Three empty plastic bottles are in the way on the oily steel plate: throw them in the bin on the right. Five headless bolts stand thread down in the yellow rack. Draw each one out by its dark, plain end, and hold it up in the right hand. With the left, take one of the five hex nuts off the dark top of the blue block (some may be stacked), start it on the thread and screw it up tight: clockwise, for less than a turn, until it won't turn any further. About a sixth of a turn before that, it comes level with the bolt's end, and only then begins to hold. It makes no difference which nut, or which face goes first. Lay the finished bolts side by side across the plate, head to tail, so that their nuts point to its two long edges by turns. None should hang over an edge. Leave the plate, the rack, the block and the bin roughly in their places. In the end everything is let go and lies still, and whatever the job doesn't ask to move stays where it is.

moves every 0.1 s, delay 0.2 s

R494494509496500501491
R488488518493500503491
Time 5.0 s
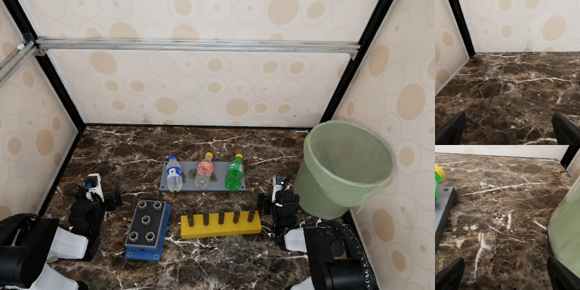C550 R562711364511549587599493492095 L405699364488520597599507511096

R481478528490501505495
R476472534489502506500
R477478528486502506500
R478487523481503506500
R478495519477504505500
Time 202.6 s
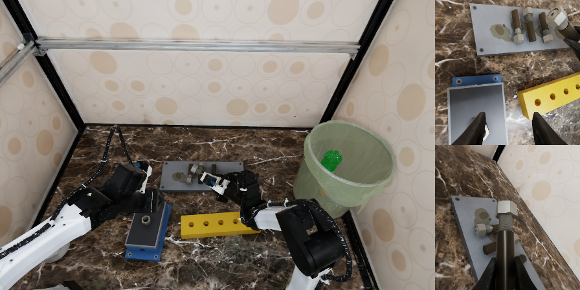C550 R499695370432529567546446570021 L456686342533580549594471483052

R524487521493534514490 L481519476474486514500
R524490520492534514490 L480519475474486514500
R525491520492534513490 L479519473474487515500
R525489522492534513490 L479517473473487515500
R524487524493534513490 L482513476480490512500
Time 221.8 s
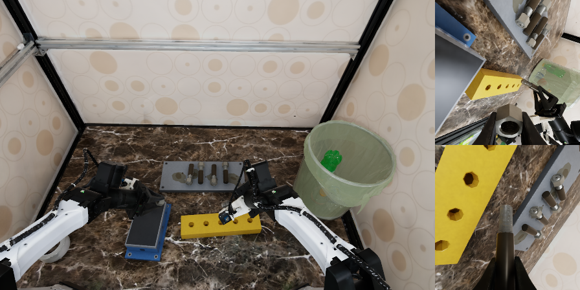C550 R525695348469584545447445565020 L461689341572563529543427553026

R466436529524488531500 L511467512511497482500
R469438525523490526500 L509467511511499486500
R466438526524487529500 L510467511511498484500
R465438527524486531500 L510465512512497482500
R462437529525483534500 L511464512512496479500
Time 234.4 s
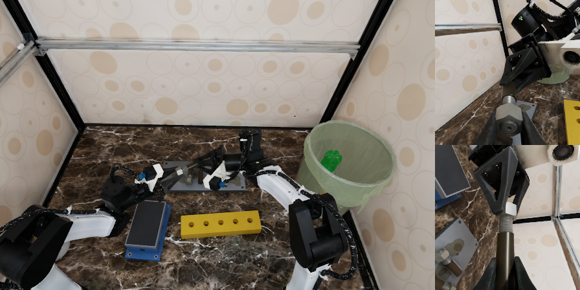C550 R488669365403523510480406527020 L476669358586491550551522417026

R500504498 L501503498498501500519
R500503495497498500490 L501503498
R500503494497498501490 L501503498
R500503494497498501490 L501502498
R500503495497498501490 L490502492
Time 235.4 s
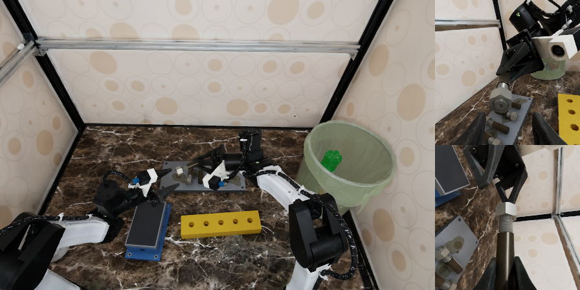C550 R488669366404524512480406528020 L470670353586493551552520417052

R497509499492506504490 L467510507485484502500
R494511502488512506490 L459514509481479503500
R492506507487516509490 L454511509480477504500
R491500514488521510490 L454512509479476504500
R492496520488524511490 L453514511478476504500
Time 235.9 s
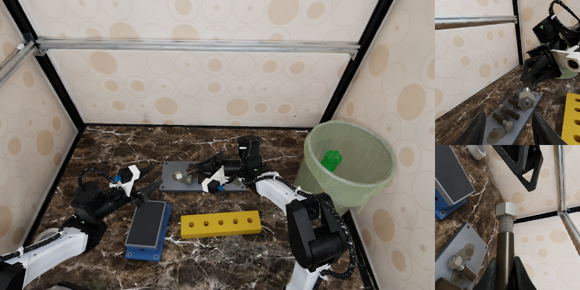C550 R487675363403522512484410540020 L458664352576499564564516425052

R493494523489526512490 L454511512479476504500
R494495525489528512490 L453506512481476503500
R495497526488529513490 L453504509482476503500
R496499527488529513490 L452503508482475503500
R497498528488530513490 L451502507482475504500
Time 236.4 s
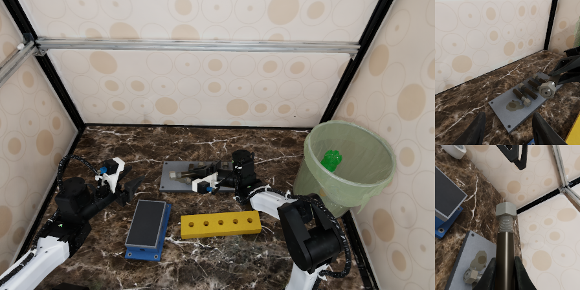C550 R483680363405518527502420561020 L442666355556518581581506442052

R498495529489531514490 L451501506483475504500
R499492529490531514490 L450501505483475504500
R500490529491532515490 L450501503483476504500
R502490529491532515490 L450501503483476503500
R503489529491532515490 L450502503483475503500
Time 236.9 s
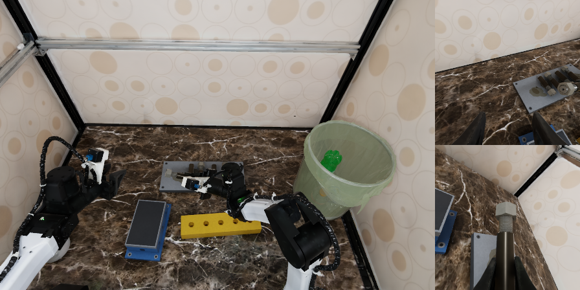C550 R478688365413520545524439575020 L426665357531536588594502466052

R504488529491533516490 L464504501487482503500
R504486529492533516490 L477504500492488502500
R504485530493533516490 L487503499496493501500
R504483530493533517490 L490500501498495501500
R504480531493533517490 L491497502500496500500
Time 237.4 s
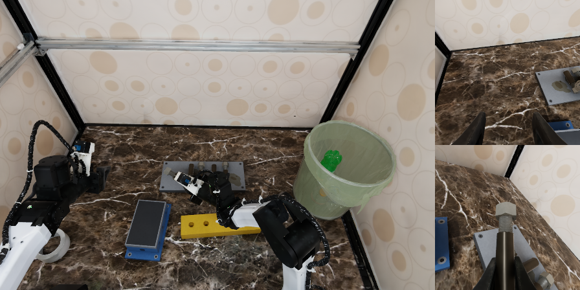C550 R475696367425527561549459577020 L415665358512550586599502485052

R502477533493534517490 L492495503500496500500
R501475534494534517490 L493494504501497500500
R501475533494534517490 L496495503
R502478531493534517490 L498497502
R504482530492534516490 L499498501
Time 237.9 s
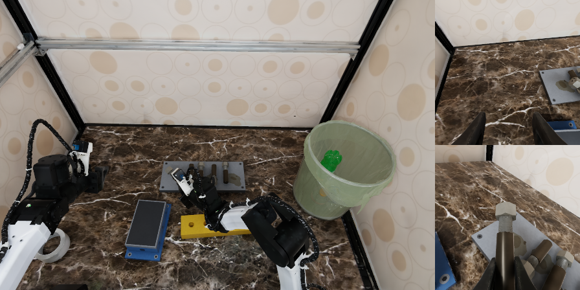C550 R472702369441535572571480568020 L413666358509552585599503488052

R504484529492534515490 L500498501
R504485528492534515490 L500498501
R504485527492534514490 L501498501
R504486526492534514490
R505489526492534513490
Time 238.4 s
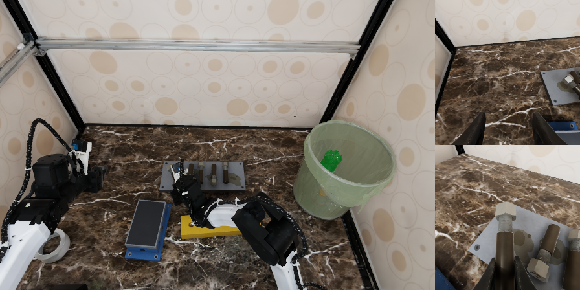C550 R469706372455545577587500550020 L412665358508552585599503489052

R506492525492533512490
R510489522497528508490
R512490520501524505490
R513490519504520503490
R510487520506518502490
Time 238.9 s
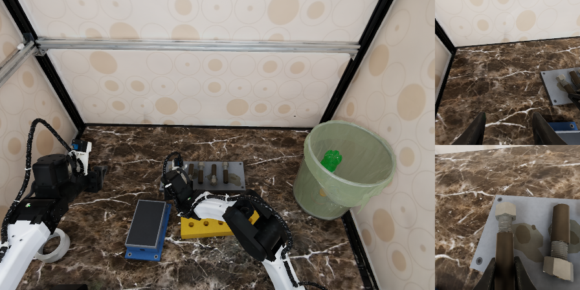C550 R465711375469557576595520524020 L412665359508552585599503489052

R508484521508517502490
R507481522510516502490
R509485521509515500490
R510487520509515499490
R510489519508515499490
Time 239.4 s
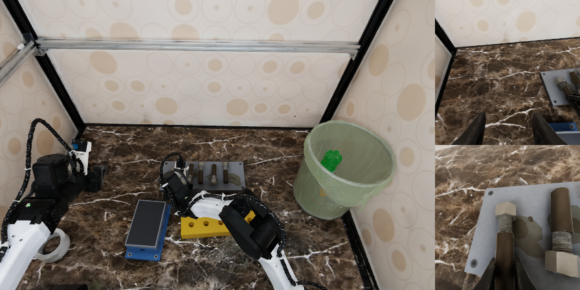C550 R465715375473562574596526513020 L412665359508551585599503489052

R512489517508514497490
R513489516508512496490
R514489515509511495490
R514489515509511495490
R514489515509511495490
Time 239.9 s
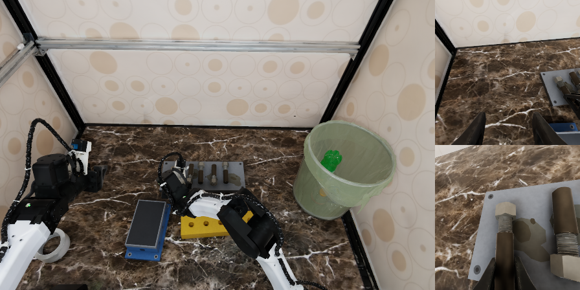C550 R464715376474561575595529509020 L412665359508551585599503489052

R514489515509511495490
R514489515508510495490
R514489514508510495490
R513489512507509496490
R512489511507508497490
